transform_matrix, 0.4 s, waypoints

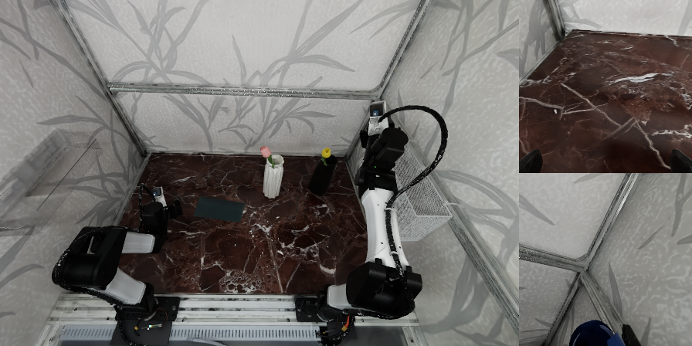R 450 -449 476, 90 -42 13, -43 -77 47, 22. L 384 336 77, 90 25 -36, 25 -97 -5, 93. Camera -86 -54 865, 63 -2 -78, 0 -100 3
right matrix: 0.097 -0.429 0.898 0.450 0.475 -0.773 -0.421 -0.449 0.875 0.467 0.128 0.476; gripper: 0.022
left matrix: 0.366 0.246 0.898 0.384 0.044 -0.968 0.247 0.336 0.930 -0.050 -0.365 0.077; gripper: 0.093

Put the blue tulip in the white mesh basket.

right matrix: 0.118 -0.437 0.891 0.452 0.458 -0.773 -0.440 -0.454 0.881 0.460 0.109 0.464; gripper: 0.017
left matrix: 0.365 0.246 0.898 0.384 0.044 -0.968 0.247 0.336 0.930 -0.051 -0.364 0.078
